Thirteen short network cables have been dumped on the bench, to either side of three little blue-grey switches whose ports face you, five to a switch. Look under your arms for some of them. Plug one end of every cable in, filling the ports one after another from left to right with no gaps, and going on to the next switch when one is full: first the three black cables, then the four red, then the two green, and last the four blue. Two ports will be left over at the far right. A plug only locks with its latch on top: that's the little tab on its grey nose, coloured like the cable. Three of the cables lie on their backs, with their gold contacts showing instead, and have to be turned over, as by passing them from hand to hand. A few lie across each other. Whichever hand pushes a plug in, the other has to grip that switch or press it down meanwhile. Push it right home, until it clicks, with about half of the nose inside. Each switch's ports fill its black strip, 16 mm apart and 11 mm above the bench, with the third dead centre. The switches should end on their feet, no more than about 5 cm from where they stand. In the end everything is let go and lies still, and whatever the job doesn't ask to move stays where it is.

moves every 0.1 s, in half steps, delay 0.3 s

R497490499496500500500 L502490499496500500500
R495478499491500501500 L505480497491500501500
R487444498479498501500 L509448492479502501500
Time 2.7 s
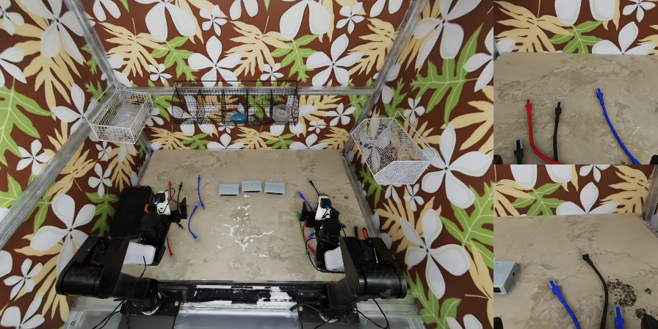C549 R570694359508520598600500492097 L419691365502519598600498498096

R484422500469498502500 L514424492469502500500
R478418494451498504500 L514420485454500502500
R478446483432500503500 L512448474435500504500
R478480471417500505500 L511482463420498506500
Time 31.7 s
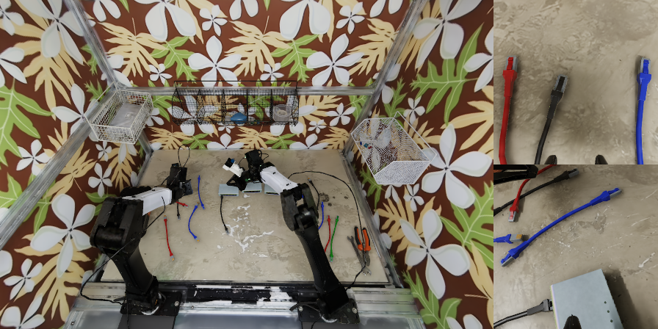C549 R474705393419558507525524594000 L419707390482576563597501526024

R504512507 L456512505493500497500
R505510509497502499500 L468516501493502497500
R505510509 L469514507493502497500
R503510510 L468512505495502496500
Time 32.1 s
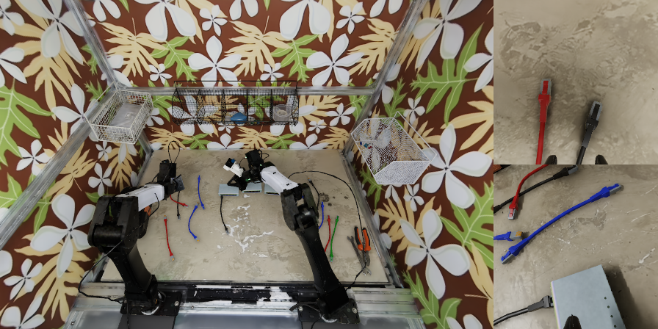C549 R475706392419559506526525593000 L409705394479575563595500531024

R503508510 L478510502495502496500
R501508509 L489516497495504496500
R501508509 L499520498495506496500
R500508507499500498500 L499522498495506496500
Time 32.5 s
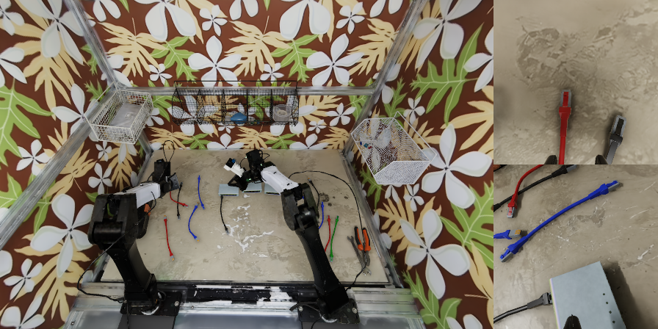C549 R476706392420559506526526593000 L402706396477575562594500534024

R500510507 L496522498495504496500
R500518504 L495518499495504496500
R502530499495500499500 L501518497497504495500
R503536493492500498500 L505520497497506495500
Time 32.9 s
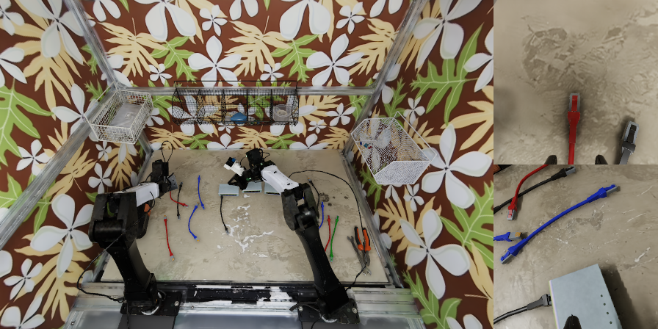C549 R476705393419559507527525593000 L400708397477575562594501534024

R501526495493500497500 L509518495497506495500
R501512495 L509518492495506496500
R500504496 L508516490495506496500
L507516489495506496500
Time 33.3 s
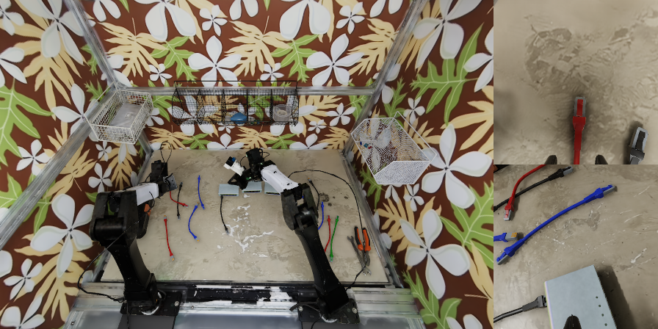C549 R476706394420559507527526593000 L399709398477575562594500535024

L507516489495506496500
L508516486492506495500
L507518484493504497500
L505516485493502497500
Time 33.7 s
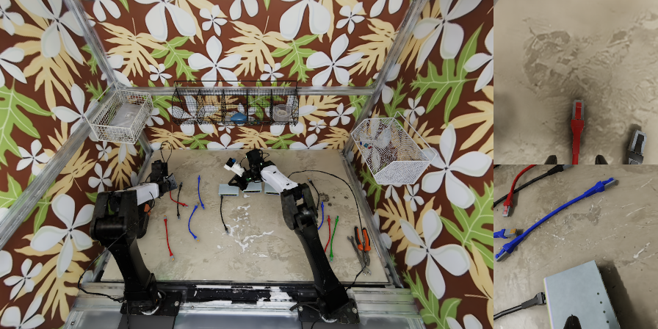C549 R476707394420560506527527593000 L399709398477575562594500535024

L503514486495502499500
L502506492
L500504496
L500502496
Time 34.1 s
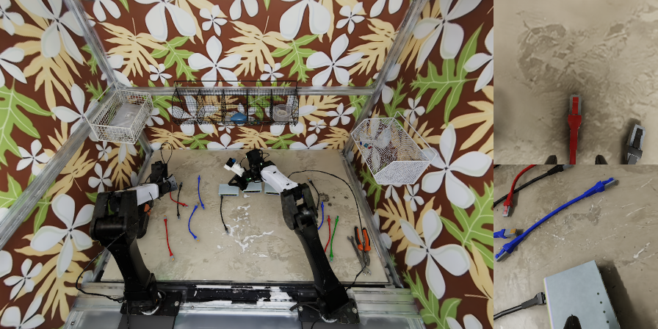C549 R476707394420560506527527593000 L400711397479576562594499533024

hold
hold
hold
hold
hold
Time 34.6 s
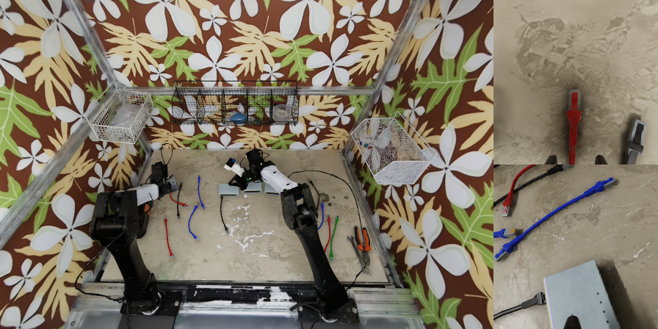C549 R476707394420560506527527593000 L400712397480577561595499532024

L496498500
L494500501498502501500
L494512506498506501500
L496522512500508500500
L498522513500506500500
L501524518
L502516520504504500500
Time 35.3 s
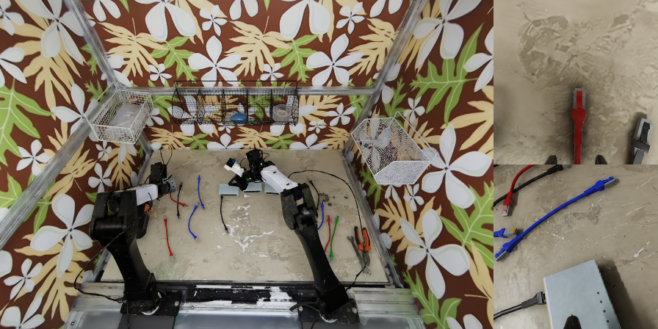C549 R476707393420560506527527592000 L399713396480577560595500532024

L502512522507504500500
L500510523507502500500
L500510523507502500500
L499510522507500500500
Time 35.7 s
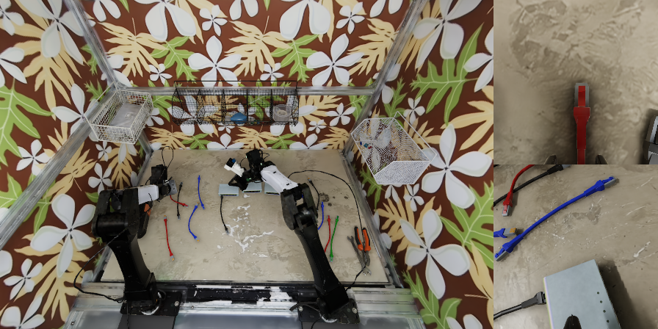C549 R476707393420560506527527592000 L399717396481579559595501530024

L498510524507500500500
L499502522507500500500
L499498522507500500500
L500496519506500499500
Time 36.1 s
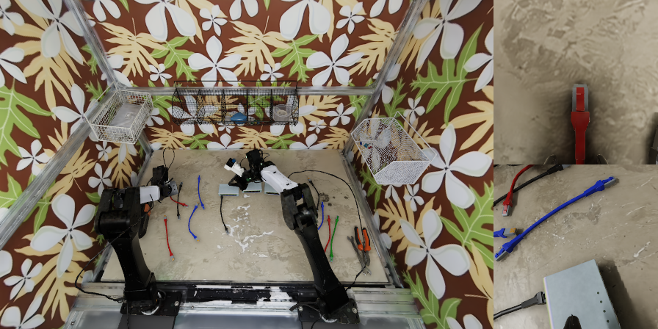C549 R476707393420560506527527592000 L399720397481579559596501530024

L499496517
L499496517
L499496517
L500496516
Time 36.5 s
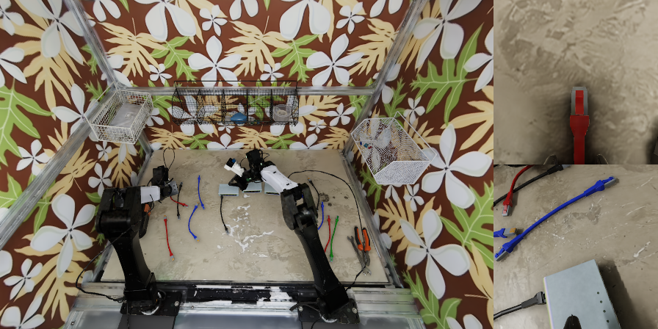C549 R476707393420560506527527592000 L399721398481578559596501530024

L500496512
L501498506
L500498504
L501498502
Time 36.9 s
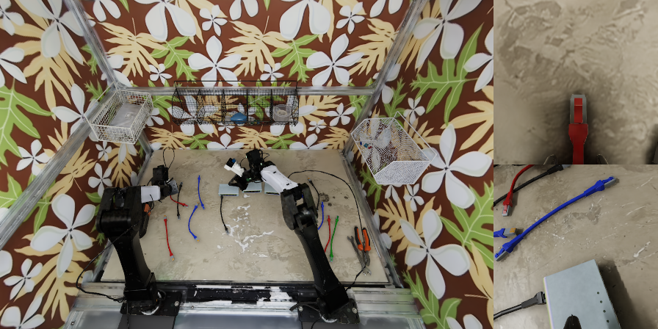C549 R476707393420560506527527592000 L398720399481577561596500529024

hold
hold
hold
L500498500500500500475
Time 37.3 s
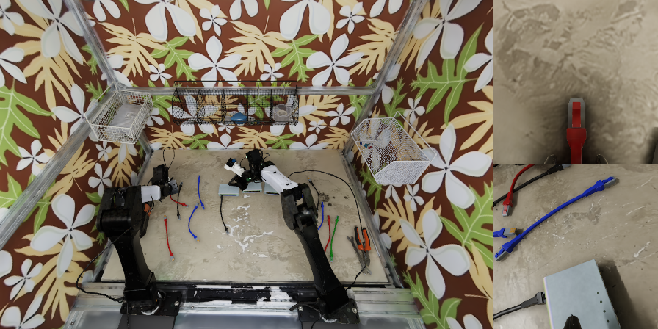C549 R476707393420560506527527592000 L398720400482577561596499529024

L500498500500500500475
L500498500500500500491
L500498500500500500495
L500498500500500500495
L500498500501500502495
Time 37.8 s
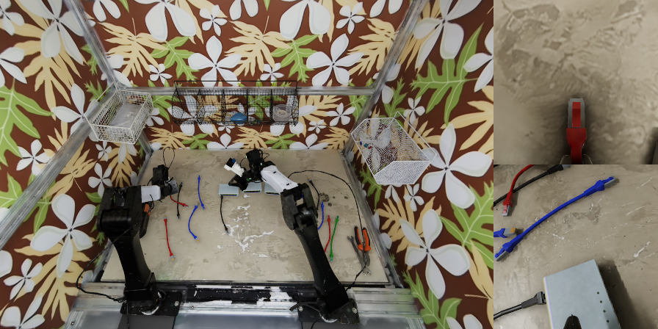C549 R476707393420560506527527592000 L398720400482577561596499529005

L500494500
L500492500
L499480503500502500495
L500468504500504500495
L498464515501516502495
L497466525501526502495
L497472537501538502495
L499480545499548503495
L504498546497556502495
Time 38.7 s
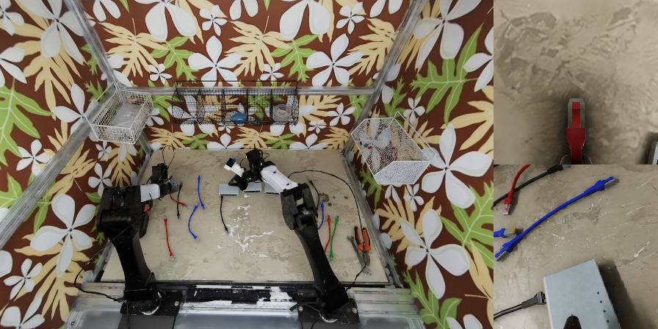C549 R476707393420560506527527592000 L398719401484577562596499526005

L509516539492560502495
L514522520489546502495
L515520514492544502495
L517516513494540501495
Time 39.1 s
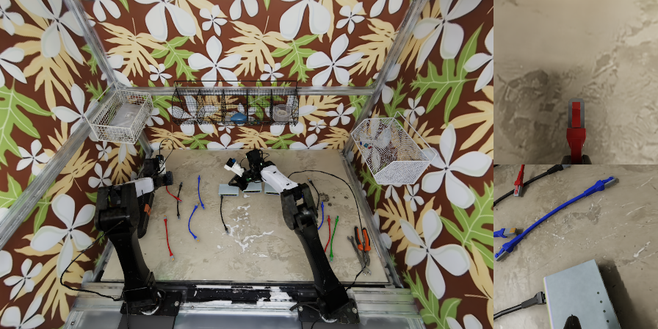C549 R476707393420560506527527592000 L395713411495574567600500508005

L515514517494538501495
L511518510495530499495
L511524503495522499495
L512528497495518499495
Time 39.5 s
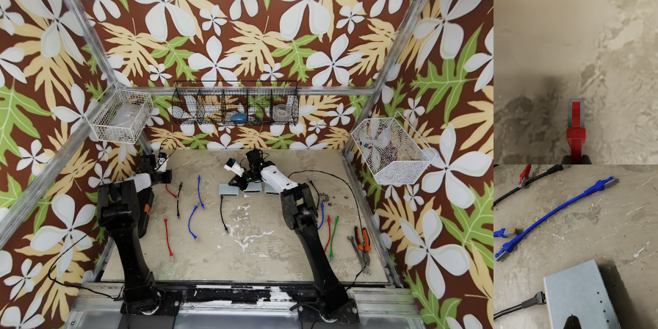C549 R476707393420560506527527592000 L395714415507575566599501488005

L512528497495516499495
L510526497495512499495
L507522496496508498495
L507516496497506499495
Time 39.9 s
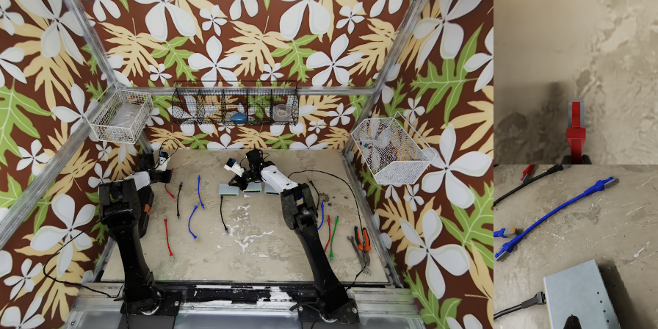C549 R476707393420560506527527592000 L395717417513576564598501479005

L507512496
L505510497
L505510497
L507510496
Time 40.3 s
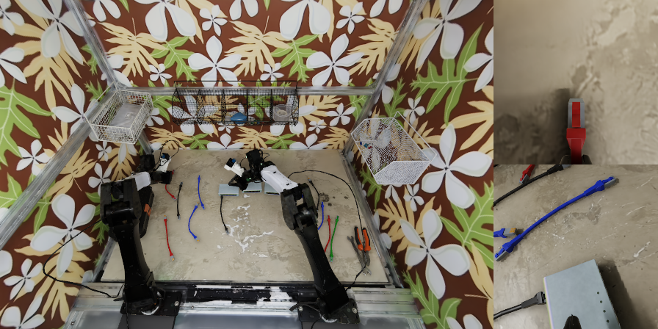C549 R476707393420560506527527592000 L396719417514576563597501477005

L505508497
L505506497
L503504498
L501502497
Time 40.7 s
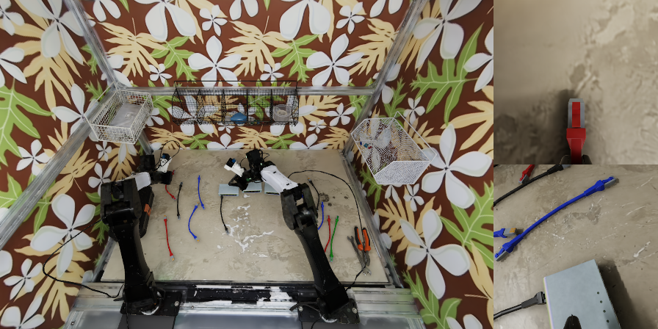C549 R476707393420560506527527592000 L396719417515576563597501476005

L501502497
hold
hold
hold
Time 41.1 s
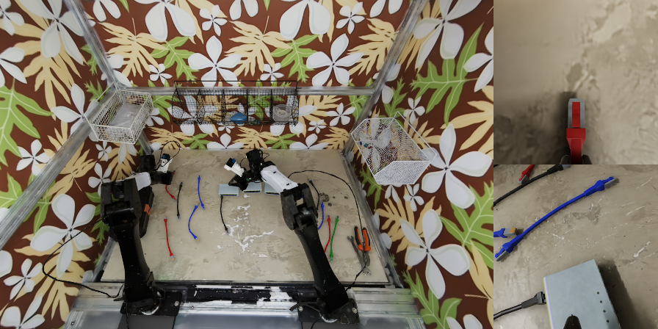C549 R476707393420560506527527592000 L396720417516576562597500475005

hold
hold
hold
hold
L501502497499500498514
L501502497499500498507
L500502500499500498505
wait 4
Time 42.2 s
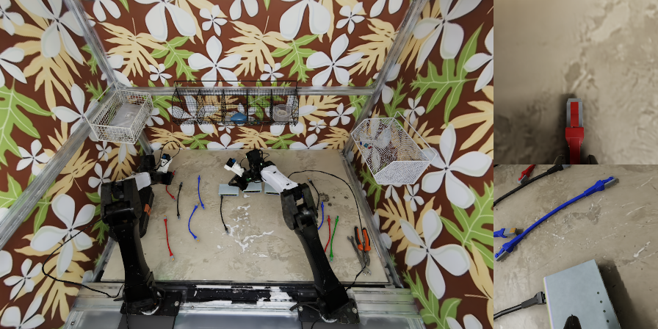C549 R476707393420560506527527592000 L397720417516577562597500475013

L499496503
L499494503
L499476503
L499462503
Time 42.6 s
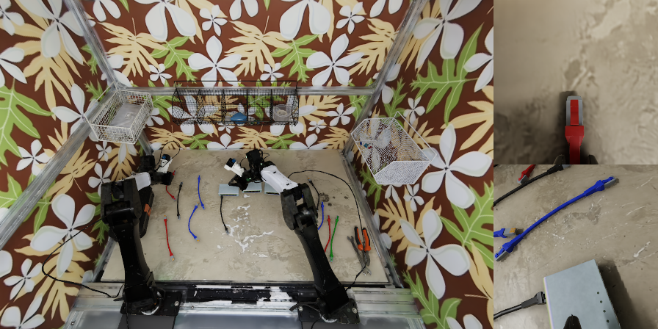C549 R476707393420560506527527592000 L397720417517577562597499475013

L497436495
L496410489
L506404475505496501500
L518400468509492504500
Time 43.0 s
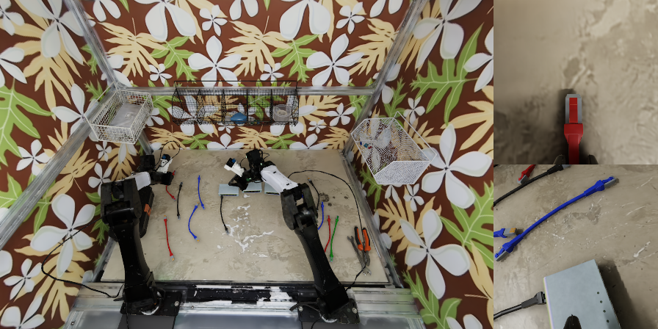C549 R476707393420560506527527592000 L397720416517578560597499475013

L537422450509486504500
L547456435507480503500
L550476440504478502500
L543476451509476504512
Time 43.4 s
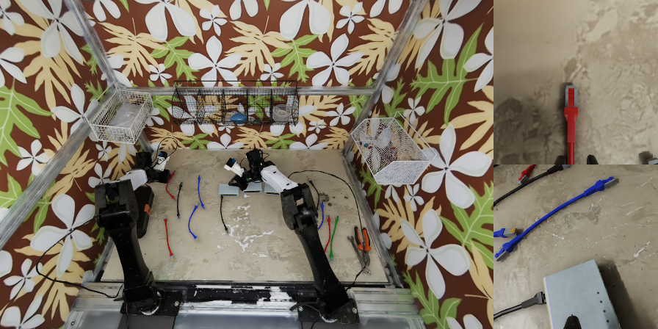C549 R476707393420560506527527592000 L397711412516578560597498476013

L531466465512474504512
L522462471515476505507
L516460481515478505500
L508462490515482505500
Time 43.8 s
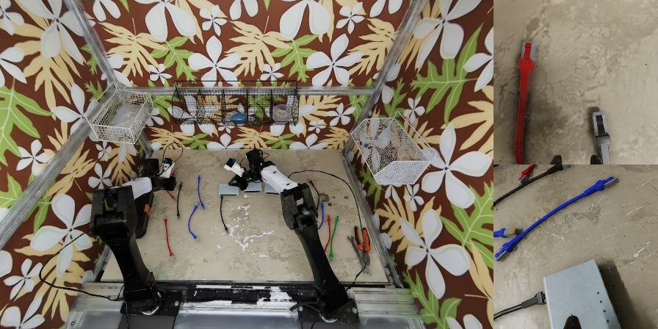C549 R476707393420560506527527592000 L406712400512581558599497483021

L503472493514484503500
L501478495512486504500
L503484493512488504500
L505482497512490504500
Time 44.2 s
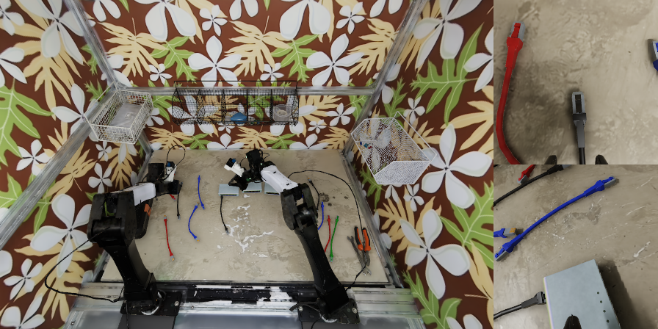C549 R476707393420560506527527592000 L410711395508580560599497490024

L506478499512492504500
L501476502512492504500
L499480505512494504500
L497478507512494504500
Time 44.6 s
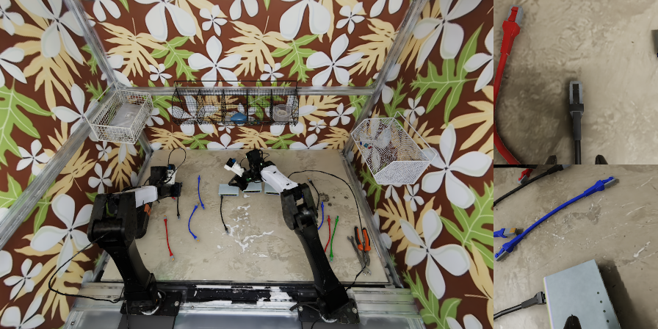C549 R476707393420560506527527592000 L411714393506580559600497493024

L499478505512496504500
L498478504510496505500
L498478501509496504500
L498478501509496504500
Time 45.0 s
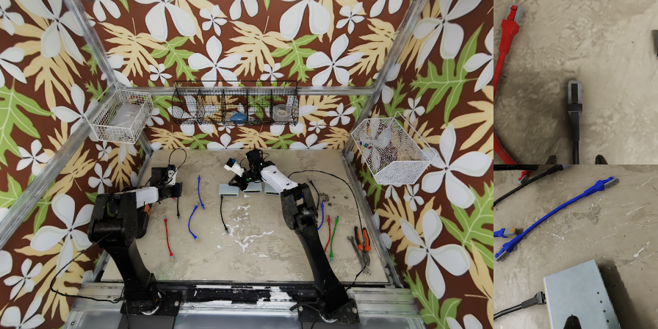C549 R476707393420560506527527592000 L412714393505580560600498494024

L498478501509496504500
L499478503509496504500
L500478507507498503500
L499486505
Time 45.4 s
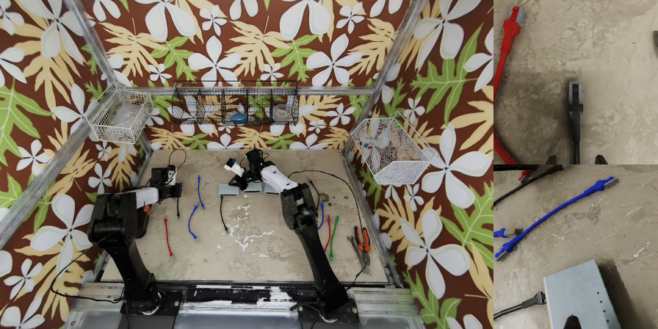C549 R476707393420560506527527592000 L411714393505579561600498495024

L498496501
hold
hold
hold
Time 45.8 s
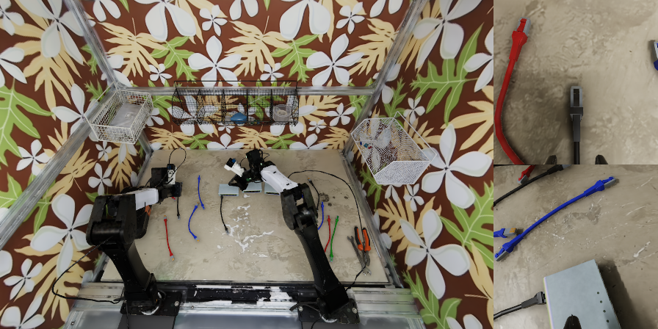C549 R476707393420560506527527592000 L411712393503577564600500496024

L501502502
L502506503500498500500
L502518511
L502526515
L501530513
L501538513
L501538513
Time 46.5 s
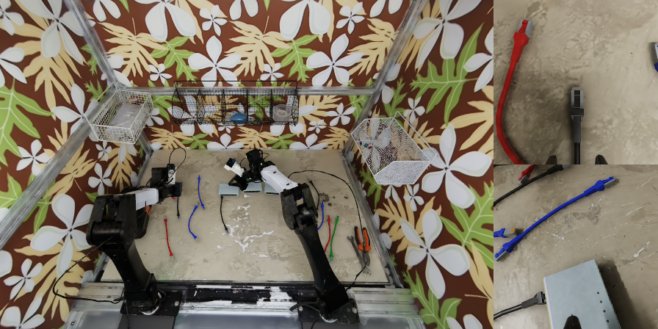C549 R476707393420560506527527592000 L411711394502576564600500497024

L502536515
L500534516
L501528518
L500528516
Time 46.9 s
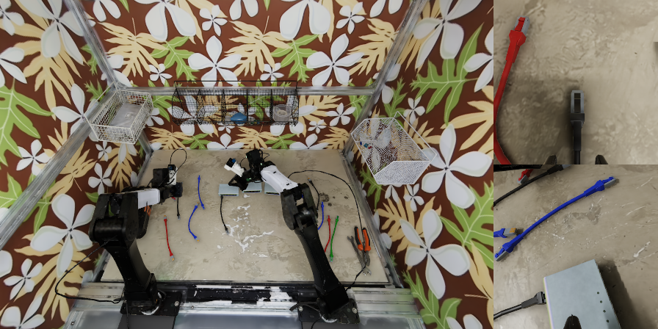C549 R476707393420560506527527592000 L412715395502577564600500497024

L500528516
L500526512
L501524509
L501520506
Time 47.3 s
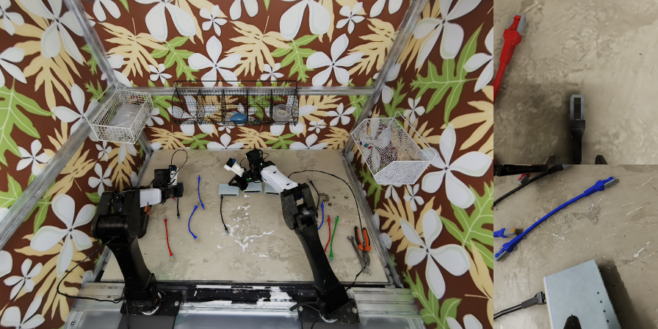C549 R476707393420560506527527592000 L412717396502576564600500497024

L501520506
L501520506
L501520506
L501518502
